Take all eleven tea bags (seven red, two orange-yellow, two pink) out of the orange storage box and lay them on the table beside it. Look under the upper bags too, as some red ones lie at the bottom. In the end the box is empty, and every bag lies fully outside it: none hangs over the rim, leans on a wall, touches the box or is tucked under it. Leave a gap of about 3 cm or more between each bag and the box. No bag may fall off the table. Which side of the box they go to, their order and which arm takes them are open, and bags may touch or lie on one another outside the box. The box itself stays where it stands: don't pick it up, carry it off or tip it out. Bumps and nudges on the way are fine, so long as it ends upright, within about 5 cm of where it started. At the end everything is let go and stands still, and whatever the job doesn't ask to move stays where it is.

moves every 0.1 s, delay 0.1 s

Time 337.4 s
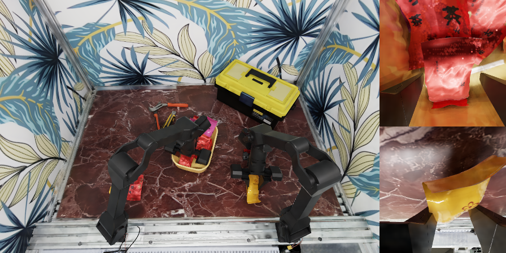C556 R559712315498587450600498492033 L494714349496600501593504464073

R500501499499500500540 L500501500500499500460
R500501499499500500540 L500500500501500500460
R500500500500500500523 L500501500500501500460
L500501500500500500464
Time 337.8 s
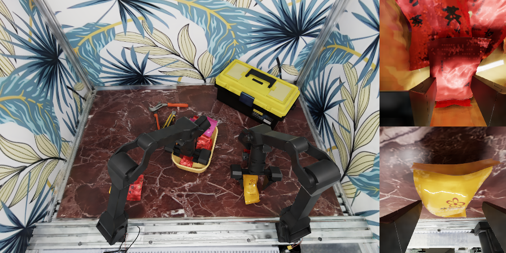C556 R559713315498587450600498492077 L494715349497600501593503465036

L501500500500500500464
L500500500500500500464
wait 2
R500491503 L500491501
R501482507 L500481503
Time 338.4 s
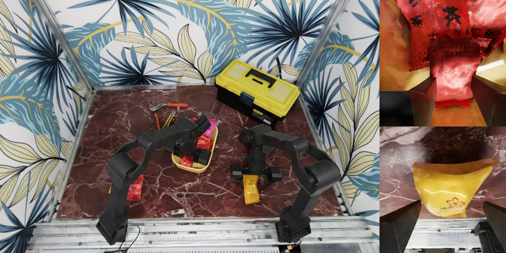C556 R559712315498587450600498492079 L494714349497600501593503464036

R500470511503500501500 L501467504
R499463513505499502500 L501458503500499499490
R489455514516497505500 L482459503498496497490
R480451515525496509500 L463462503496494496490
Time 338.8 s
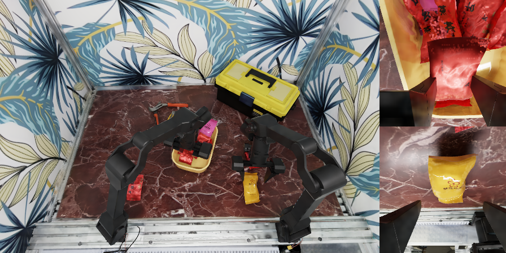C556 R557698320495591459600502493079 L493699350498600500594502467036

R476461516533495512500 L443479503494492495490
R476473517535495512500 L433494501494492494490
R472479518537494512500 L429505501494492493490
R468476520537494513500 L429507502494492494490
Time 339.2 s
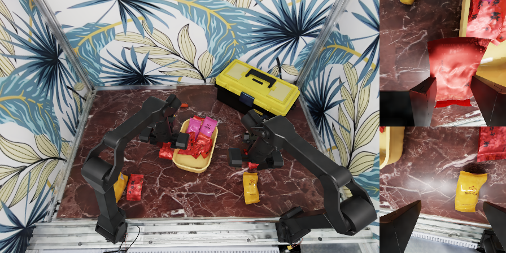C556 R547685327480598504598520506079 L467695351507599492597492478036

R470479518533495512500 L436510501495494496490
R473480517530496511500 L443511501497496497490
R482486512522497508500 L461510500498498498490
R487489509515498506500 L472508501
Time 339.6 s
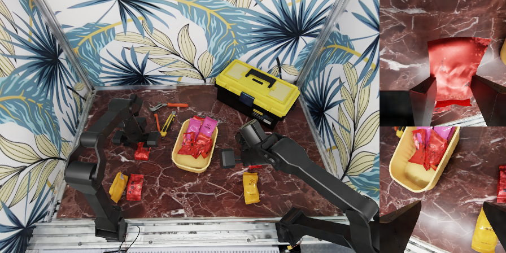C556 R536677334465584541593528523079 L444698352512598487598486485036

R495495504507500502500 L488504501
R498499501 L496501500
hold
hold
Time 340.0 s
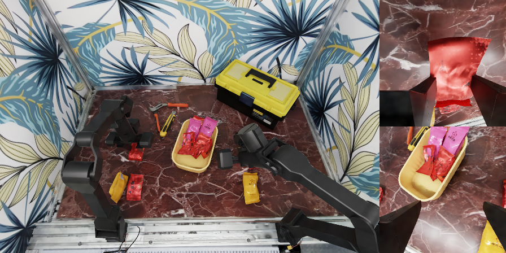C556 R534676335463581545592528525079 L442700352513598487598485485036

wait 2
R495502508499501500492 L500503500
R490505516497503500492 L500508500
R481508531496506501500 L500514500
R473511543495508501500 L500517500
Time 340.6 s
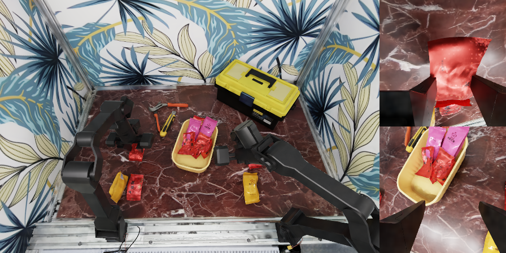C556 R530678341465583544594529521072 L442702352513598487598485485036

R466513553494510500500 L500516500
R464515558493510500500 L500513500
R463516560492511500500 L500510500
R463515561492511500500 L500509500
